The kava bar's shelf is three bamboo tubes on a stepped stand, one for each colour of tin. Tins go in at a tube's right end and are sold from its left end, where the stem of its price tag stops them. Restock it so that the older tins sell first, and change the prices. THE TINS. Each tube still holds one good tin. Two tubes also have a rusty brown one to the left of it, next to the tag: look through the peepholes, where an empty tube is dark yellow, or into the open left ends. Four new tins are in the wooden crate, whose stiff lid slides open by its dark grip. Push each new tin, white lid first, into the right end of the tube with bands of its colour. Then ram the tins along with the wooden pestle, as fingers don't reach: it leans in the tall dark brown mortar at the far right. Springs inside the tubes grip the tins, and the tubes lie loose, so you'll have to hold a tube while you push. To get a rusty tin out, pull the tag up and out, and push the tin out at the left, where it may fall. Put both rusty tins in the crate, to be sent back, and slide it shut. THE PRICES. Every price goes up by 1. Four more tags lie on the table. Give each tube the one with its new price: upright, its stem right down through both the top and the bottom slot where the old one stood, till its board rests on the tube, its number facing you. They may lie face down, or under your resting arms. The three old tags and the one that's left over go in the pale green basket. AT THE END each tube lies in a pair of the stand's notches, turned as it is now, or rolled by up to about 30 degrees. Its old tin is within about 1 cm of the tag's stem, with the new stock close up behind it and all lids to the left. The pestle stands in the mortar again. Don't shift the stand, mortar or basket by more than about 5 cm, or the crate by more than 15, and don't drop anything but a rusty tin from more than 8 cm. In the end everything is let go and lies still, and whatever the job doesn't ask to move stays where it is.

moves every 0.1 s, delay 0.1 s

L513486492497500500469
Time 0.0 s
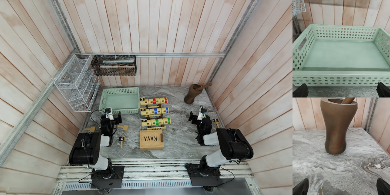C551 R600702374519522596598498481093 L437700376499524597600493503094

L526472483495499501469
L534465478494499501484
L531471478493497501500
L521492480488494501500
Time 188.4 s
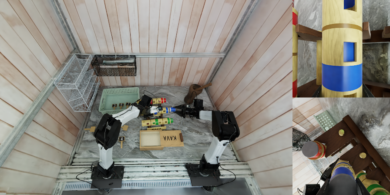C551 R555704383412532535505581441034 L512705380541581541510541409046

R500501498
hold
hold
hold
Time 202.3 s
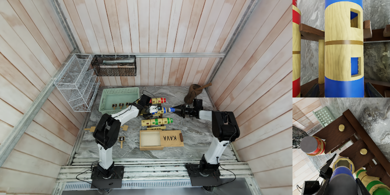C551 R553702382411531533507581442035 L511705381542581541509542410062

R519498500500506499490
R519498500499506499490
R516499499499505499490
R508502498499503499490
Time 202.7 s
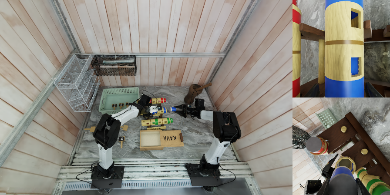C551 R557701382412530536505582442035 L511705381542581541509541409062

R503505497
R501505498
R501503500
R501501502
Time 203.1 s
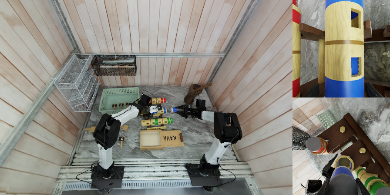C551 R558702381412531536504581441035 L511705381542581541509541409062

R501501502
R501501502
hold
hold
hold
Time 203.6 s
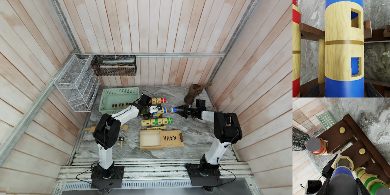C551 R558702381412531537504581441035 L511705381542581541509541409062

hold
R493502501 L501500499500501500472
R488503501500500499490 L501500499500501500472
R485504501 L501501499500501500486
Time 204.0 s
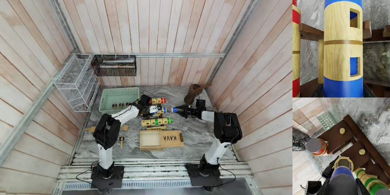C551 R558702382413532538504581442035 L511705380542581541509541409046

R483504500 L500501500500501500490
R487503500 L500501500500501500490
R489503502 L500501499500501500490
R489503502499499500490
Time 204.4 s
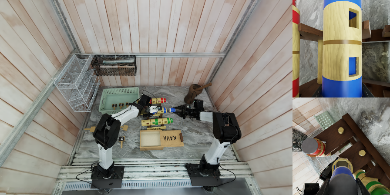C551 R555703382413533537506581442035 L511705380542581541509541409046

R487503502
R486504501498497501490
R488504503
R492504504
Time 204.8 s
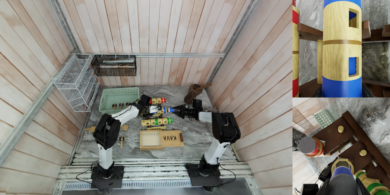C551 R552703381413533536507581442035 L511705380542581541509541409046

R494503504
R495503505
R494502505
R495503505
R495502504
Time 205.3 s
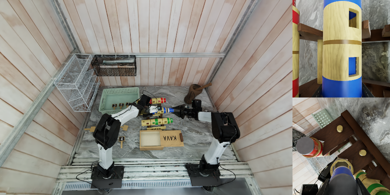C551 R551704381413533535507580441035 L511705380542581541509541409046

R497500503
R499498502
R499498501
hold
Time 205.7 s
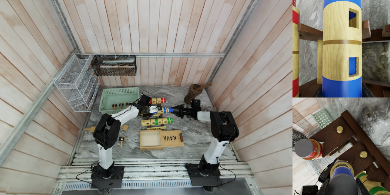C551 R550704382412533535506580441035 L511705380543581541509541409046

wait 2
R498501499
R496501499500499500490
R495501499
R494501500500498500490
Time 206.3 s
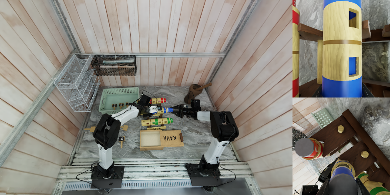C551 R549704382412533535507580441035 L511705380543581541509541409046

R494501500
R494501501500498500490
R493501500
R493501500500498500490
